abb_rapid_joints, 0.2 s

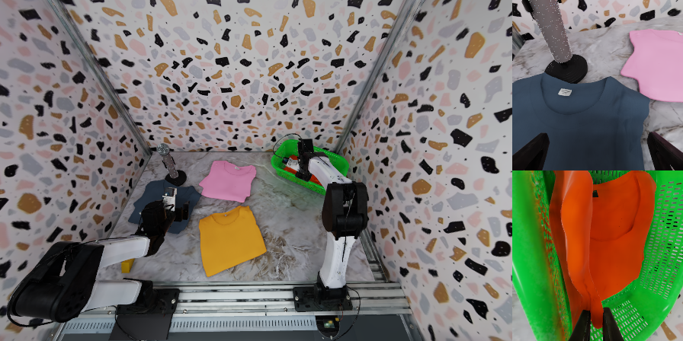R joints 3 119 96 -40 16 -60, 504 -323 111, 45 -25 -86, 73 -44 52, 9. L joints -7 82 17 38 -7 5, 356 280 86, 90 1 -44, -5 -99 -13, 93. Camera -56 -59 798, 64 -2 -77, -1 -100 1
T_ROB_R: MoveAbsJ [2.9,119.1,95.7,-39.9,16.0,-59.7], vmax, fine, tool0;
T_ROB_R: g_MoveTo 8.9;
T_ROB_L: MoveAbsJ [-7.0,81.8,17.0,38.2,-7.1,5.3], vmax, fine, tool0;
T_ROB_L: g_MoveTo 93.0;

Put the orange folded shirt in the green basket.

T_ROB_R: MoveAbsJ [2.8,120.4,95.9,-41.2,15.6,-60.2], vmax, fine, tool0;
T_ROB_R: g_MoveTo 0.0;
